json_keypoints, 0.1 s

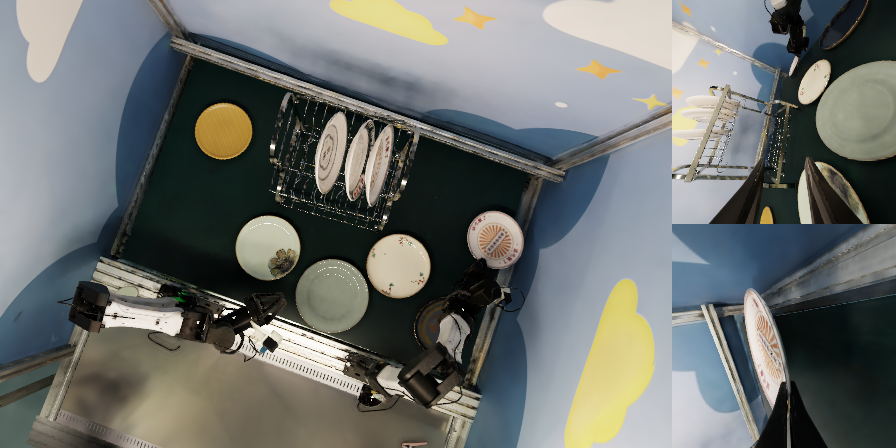R 424 -487 53, 75 -20 -63, -60 17 -78, 4. L 132 33 196, 70 -68 -21, -42 -16 -89, 42. Camera 292 -72 1457, 7 3 -100, 34 -94 0
{"right": {"points": [333.0, -463.2, 128.1, 430.9, -488.7, 62.4, 416.3, -484.6, 43.4]}, "left": {"points": [47.6, 114.1, 221.2, 118.7, 27.7, 168.0, 144.9, 37.4, 223.4]}}

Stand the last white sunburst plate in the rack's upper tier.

{"right": {"points": [319.2, -454.5, 181.9, 426.4, -473.2, 130.3, 416.4, -472.4, 113.0]}, "left": {"points": [47.7, 114.3, 221.1, 118.7, 27.7, 168.0, 145.0, 37.5, 223.5]}}
